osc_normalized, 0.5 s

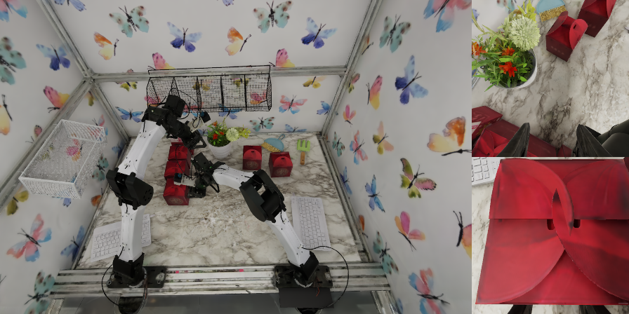R 333 147 53, 0 65 -76, 100 0 0, 46. L 464 81 250, 27 -53 -81, -89 -46 1, 50. Camera -147 -82 893, 63 2 -78, 0 -100 -3

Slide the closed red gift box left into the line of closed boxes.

[0.008, 0.041, -0.006, -0.007, 0.006, 0.016, 0.02, -0.001, -0.002, 0.004, -0.003, 0.002, -0.005, -0.09]
